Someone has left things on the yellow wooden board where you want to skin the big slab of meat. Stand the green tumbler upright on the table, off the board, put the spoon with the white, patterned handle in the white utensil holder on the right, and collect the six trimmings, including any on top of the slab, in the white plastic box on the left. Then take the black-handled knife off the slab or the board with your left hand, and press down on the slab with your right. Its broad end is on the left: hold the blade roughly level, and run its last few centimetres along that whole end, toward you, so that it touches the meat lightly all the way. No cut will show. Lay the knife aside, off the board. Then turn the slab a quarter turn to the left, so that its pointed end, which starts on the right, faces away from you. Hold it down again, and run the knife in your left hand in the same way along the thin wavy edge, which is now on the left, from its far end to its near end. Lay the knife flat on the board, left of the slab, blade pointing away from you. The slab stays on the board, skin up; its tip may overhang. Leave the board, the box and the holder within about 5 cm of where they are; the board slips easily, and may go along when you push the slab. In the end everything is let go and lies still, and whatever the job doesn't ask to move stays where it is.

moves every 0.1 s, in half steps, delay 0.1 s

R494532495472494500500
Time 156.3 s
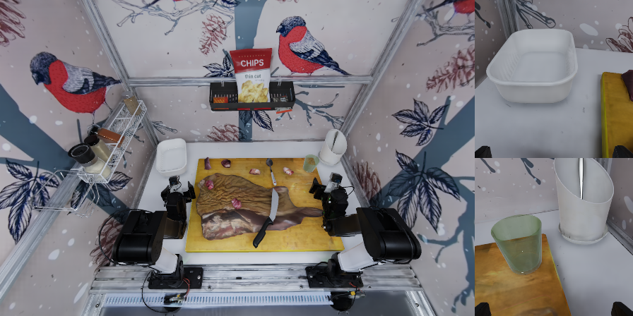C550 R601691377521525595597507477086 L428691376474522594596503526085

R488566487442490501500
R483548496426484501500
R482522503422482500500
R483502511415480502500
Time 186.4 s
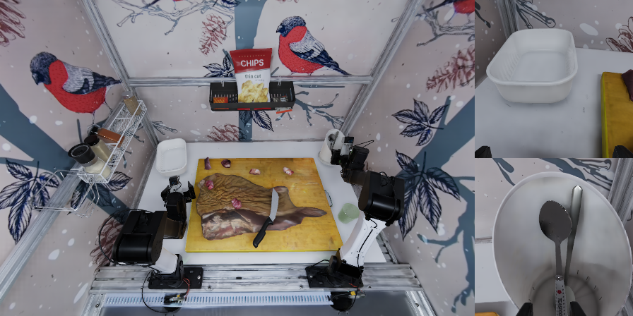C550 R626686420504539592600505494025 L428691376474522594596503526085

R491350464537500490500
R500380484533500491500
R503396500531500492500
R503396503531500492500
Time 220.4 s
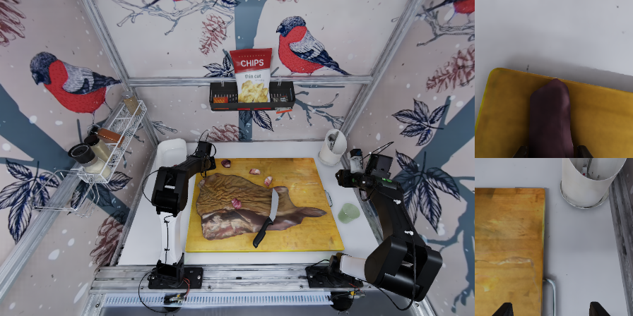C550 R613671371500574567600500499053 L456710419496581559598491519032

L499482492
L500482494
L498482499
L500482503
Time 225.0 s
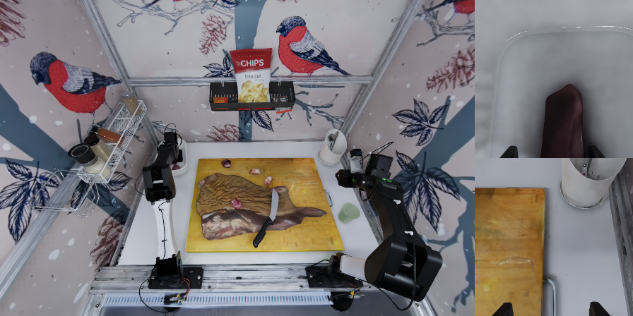C550 R613671371500574567600500499053 L402714434467582547594522527047

L500488506
L502492501
L500492500
L502492501
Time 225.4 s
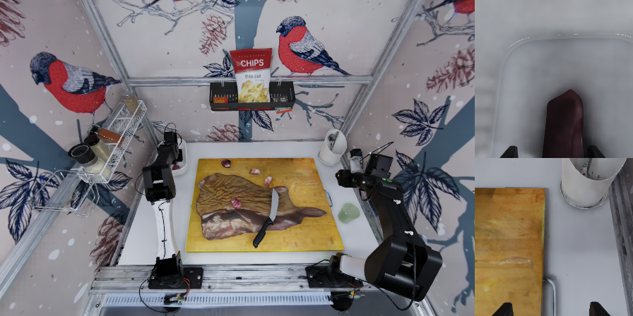C550 R613671371500574567600500499053 L402714434467581548594522527047

L502492501
L500492500
L500492500
L500494500
L500494500
L500492500
L500494500
L500494500
L504482485496500499500
L508468472488500498500
L514432462487500497500
L516400459488500498500
L518370466496498499500
L522354471500496500500
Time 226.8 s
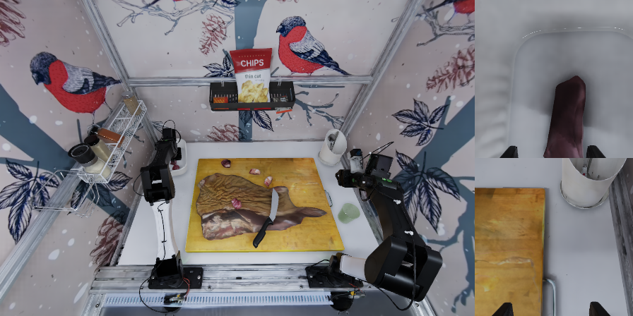C550 R613671371500574567600500499053 L403702430467583545594522527047

L532378475507490498500
L544410472511486496500
L580464452506480492509
L607502438502478488509
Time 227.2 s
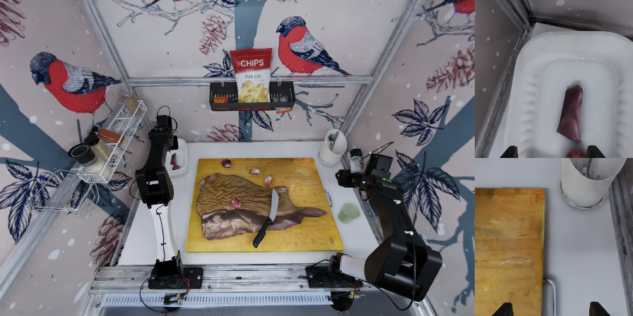C550 R613671371500574567600500499053 L405683428465579550592520533049

L632526430500476487512
L640530430500472487507
L644526438505468488510
L643524442506466490506
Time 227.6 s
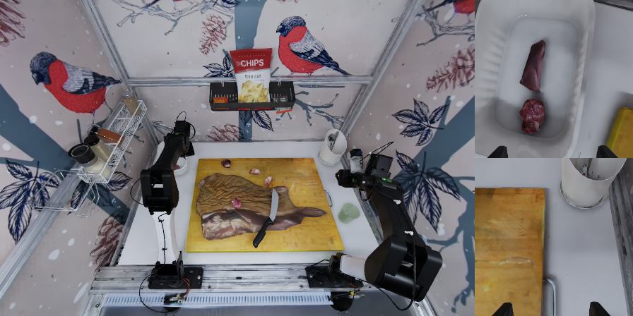C550 R613671371500574567600500499053 L430686416467583545591515540065

L642526447505466491509
L642532447501466493506
L640534458500466494506
L638540470500468497500
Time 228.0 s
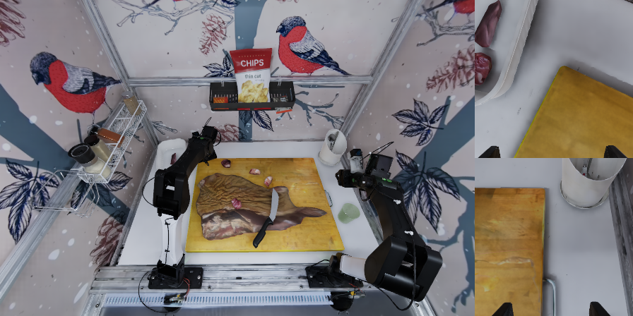C550 R613671371500574567600500499053 L456686410467582546587507549074

L628552488497470500500
L617564491493474502500
L595558505495482503500
L581548513497490503500
